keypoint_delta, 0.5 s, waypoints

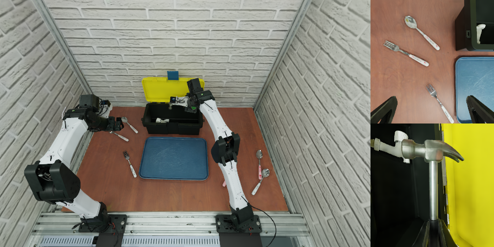R 12 691 689, -31 77 57, 11 -56 82, 14. L -365 678 518, 13 88 46, 99 -12 -3, 90. Camera 895, 1 78 62, 100 -1 0

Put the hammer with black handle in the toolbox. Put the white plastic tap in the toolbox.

R494551514507502498503520476 L500500500504500500496501500
